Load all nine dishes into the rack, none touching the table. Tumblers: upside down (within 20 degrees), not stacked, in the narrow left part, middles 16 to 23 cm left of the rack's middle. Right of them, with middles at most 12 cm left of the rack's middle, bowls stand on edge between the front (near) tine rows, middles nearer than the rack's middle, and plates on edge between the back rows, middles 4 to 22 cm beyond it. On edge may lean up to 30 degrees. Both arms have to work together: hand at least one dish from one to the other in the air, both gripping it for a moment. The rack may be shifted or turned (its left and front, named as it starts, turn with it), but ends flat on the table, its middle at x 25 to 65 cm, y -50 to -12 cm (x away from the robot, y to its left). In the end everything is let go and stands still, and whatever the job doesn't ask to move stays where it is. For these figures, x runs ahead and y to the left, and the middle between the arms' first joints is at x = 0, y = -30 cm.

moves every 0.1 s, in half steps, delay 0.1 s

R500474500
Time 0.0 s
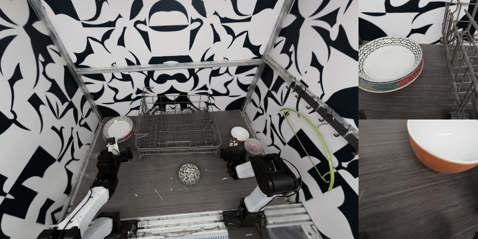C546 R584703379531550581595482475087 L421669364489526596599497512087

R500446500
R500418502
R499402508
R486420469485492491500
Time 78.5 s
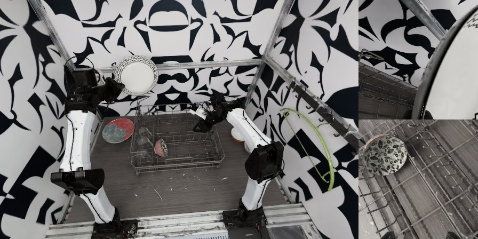C546 R530654384443579521549513586037 L441601402536536586566425504005

R708540442474546444494 L625576607524532556495
R707546434472544440500 L630564593538534561495
R705548427472540436500 L637550583550538563495
R701558427471536430500 L639546573560540566495
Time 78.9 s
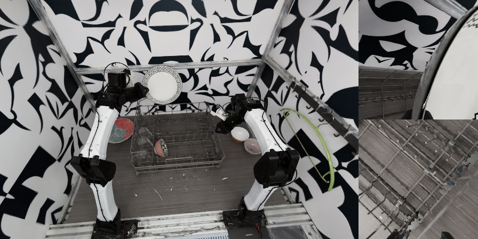C546 R560658380469591526572505569031 L465614412548539579581446478005

R699564429471532426500 L640556571564540568495
R690578442473526424500 L632578567563538570495
R683586456473520422500 L628594563563536570495
R636588475482510439500 L616606558564532568495
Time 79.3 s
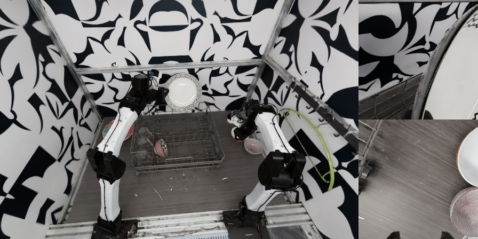C546 R588669374503598517582488556031 L490621416560532574580485442005

R595586488489504457500 L611606555564528566495
R555562494492500473500 L578598563551516547495
R535536492493498484500 L549588573536504528495
R523516491493498487500 L514564567521492513495
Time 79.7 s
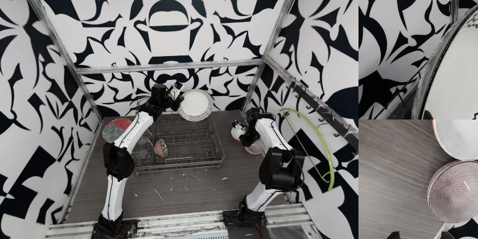C546 R597678374516597517580477555031 L507635419566531569566520428005

R517514483489500489500 L494540556514488507495
R516516475487500491500 L485518543510486503495
R514518473484500493500 L486504537508486499495
R510518475486500495500 L486506535506486496495
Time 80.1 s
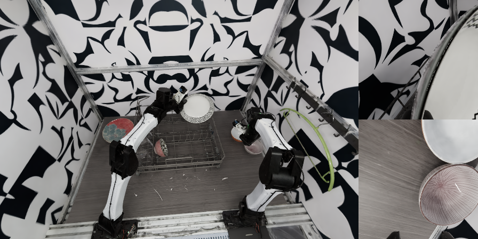C546 R599678375519597518579474555031 L508639422565531569565525428005

R507514478488500497500 L484510535504486498495
R503508484492500497500 L486512531502488498495
R501502490 L488516525498490498495
R498502496 L491510513498494498495
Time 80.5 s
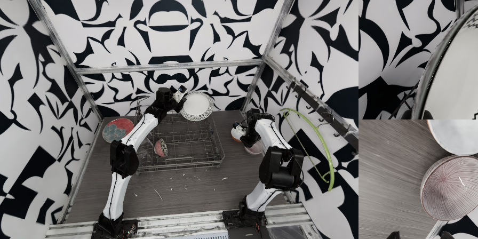C546 R600680373521597513579475556031 L507640425562529573568527432005

L498500504
L502488496
L504488494
L502490494
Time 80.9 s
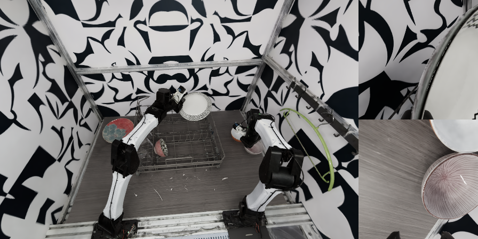C546 R600680372521597513579475556031 L506641427561529574570526433005

L502492494
L502492494
L502492494
L500492496
L500492496
L500492496
R508520507 L505508492500496498495
R515540511 L507524490502488494495
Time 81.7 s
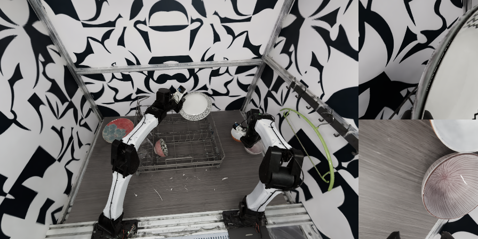C546 R600681372521597512579476557031 L506641427561529574570525433005

R521558515 L503544492502488494495
R527564522 L503550492502490496495
R522558526 L502538496506494496495
R518550527508498499500 L500526498510494497495
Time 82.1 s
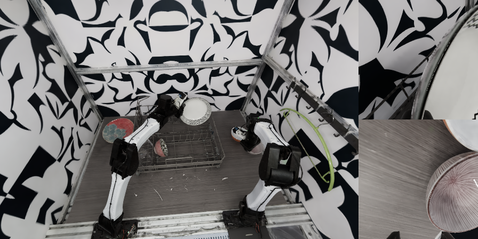C546 R603691372521597509579478557031 L506655426559531575572523434005

R516542527508498499500 L498516500510494495495
R514538525508500501500 L498514500510496497495
R515538523508500501500 L498512498508496497495
R513540521506500500500 L498514498508496497495
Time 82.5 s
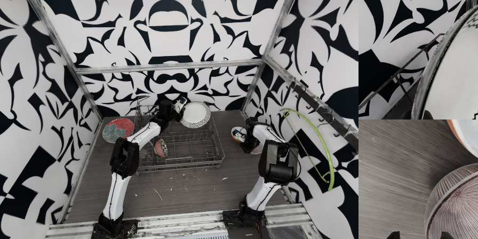C546 R605698373521597510579477557031 L506660426558529576573523435005

R509526519 L498522498506496498495
R507514516 L498528498
R505502514506500500500 L498530498
R503500510 L500536498
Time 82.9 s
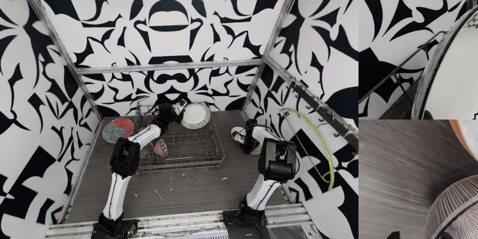C546 R605701375522597511579476557031 L506663426559526576573524436005

R501500508504500502469 L500530498
R502500506502500502469 L500526500
R502500504502500502488 L500522500
R500500504 L500524500
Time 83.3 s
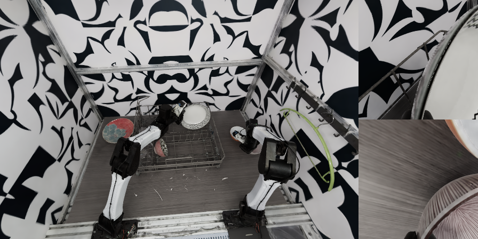C546 R606701375522597512579476556005 L506663426559525577573525436005

R500500504 L500526500
L500528498496496504495
L500528498496498504495
L502522498
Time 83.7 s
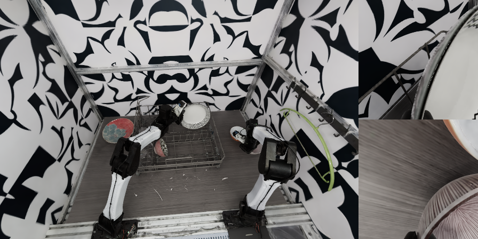C546 R606701375521597512579476556005 L506665426558525578574525437005

L502516500
L502510500
L500510502
L500510500
L500510500
L500510502
L500510502
L500508500
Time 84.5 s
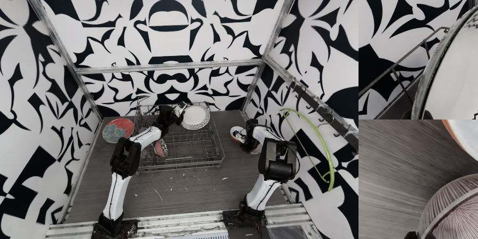C546 R606701376521597512579476556005 L506666426558526578574525437005

L500504500
hold
hold
hold
R498476500 L500498500500500500523
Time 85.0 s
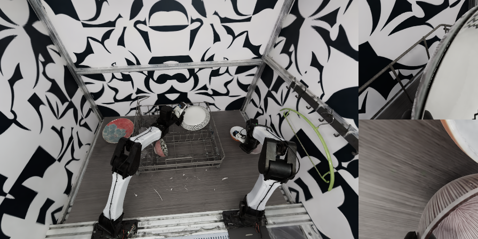C546 R606701376521597512579476556005 L506667426558526577574525437005

R500450500 L500498500500500500523
R496404502502498500497 L498502500498500500518
R494364504506500500497 L496522496490500505500
R463338512515498511497 L482524475487500507500
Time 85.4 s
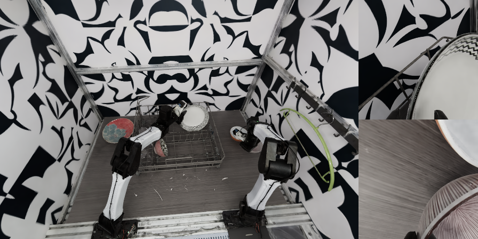C546 R605694377517598511579479557005 L507663427558520579574526438027

R431324511522496526497 L467518456487500507500
R394326503528494538497 L432498441487498511500
R370330497529494548497 L408464442491496513500
R352344488528496554497 L375432452495492520500
